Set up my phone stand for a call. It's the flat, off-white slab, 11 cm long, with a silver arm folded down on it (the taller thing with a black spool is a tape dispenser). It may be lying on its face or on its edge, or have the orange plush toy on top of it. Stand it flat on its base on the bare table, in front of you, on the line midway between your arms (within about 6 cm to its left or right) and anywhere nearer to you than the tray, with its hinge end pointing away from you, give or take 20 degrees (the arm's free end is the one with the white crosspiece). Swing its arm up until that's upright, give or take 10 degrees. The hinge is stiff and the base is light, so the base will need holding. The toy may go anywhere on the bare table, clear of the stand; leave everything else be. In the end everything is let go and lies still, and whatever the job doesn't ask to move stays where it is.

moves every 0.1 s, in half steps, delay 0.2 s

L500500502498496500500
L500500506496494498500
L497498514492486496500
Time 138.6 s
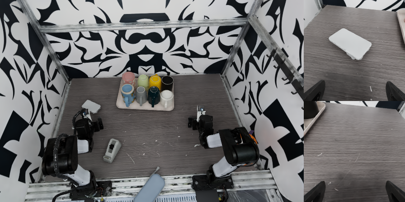C555 R571736391502551586599487505094 L411734383486547587598497518095

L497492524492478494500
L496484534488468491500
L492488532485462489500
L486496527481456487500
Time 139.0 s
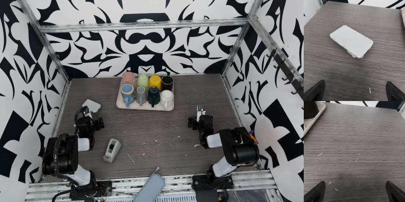C555 R571736391502551586599487505094 L411734385482550584597496523095

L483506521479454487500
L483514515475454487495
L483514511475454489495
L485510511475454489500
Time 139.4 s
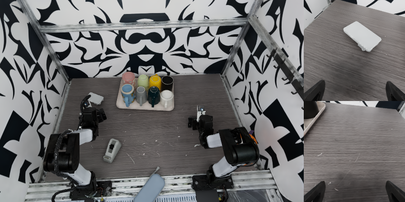C555 R571736391502551586599487505094 L412730392472556578592493539094

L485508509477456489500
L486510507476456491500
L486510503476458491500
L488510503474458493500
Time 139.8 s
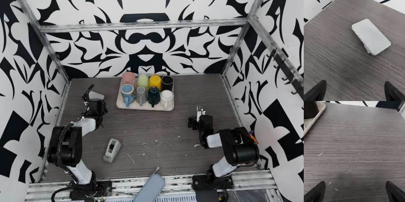C555 R571736391502551586599487505094 L411730398462565566582491556090

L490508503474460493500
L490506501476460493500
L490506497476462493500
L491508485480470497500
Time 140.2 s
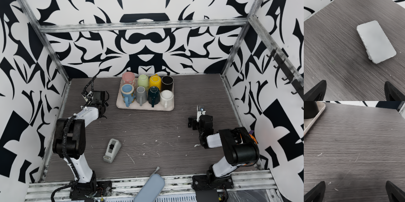C555 R571736391502551586599487505094 L411730403456572553571492570090

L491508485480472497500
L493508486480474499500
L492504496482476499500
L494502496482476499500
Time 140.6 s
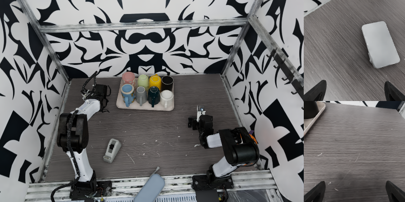C555 R571736391502551586599487505094 L411730404453578542561494579090

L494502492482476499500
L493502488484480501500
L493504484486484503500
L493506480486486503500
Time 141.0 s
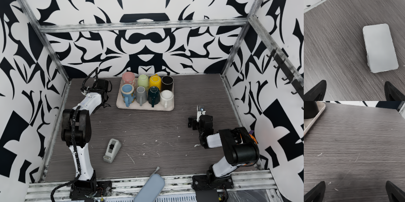C555 R571736391502551586599487505094 L411729408452581534553495585090

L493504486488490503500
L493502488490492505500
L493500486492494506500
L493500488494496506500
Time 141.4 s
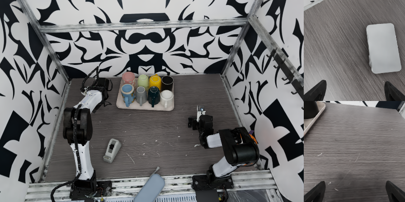C555 R571736391502551586599487505094 L411730407452583529548498588090

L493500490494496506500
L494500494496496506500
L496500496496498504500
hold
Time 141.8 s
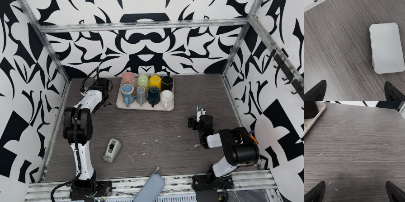C555 R571736391502551586599487505094 L410730406451583526547500588090

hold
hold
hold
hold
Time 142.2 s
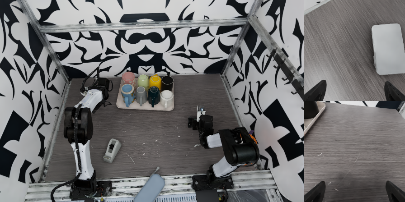C555 R571736391502551586599487505094 L410730405449583525546502589090

L501500510
L503502518502500502500
L506506538502498504500
L507510552504496504500
L510510567504494506500
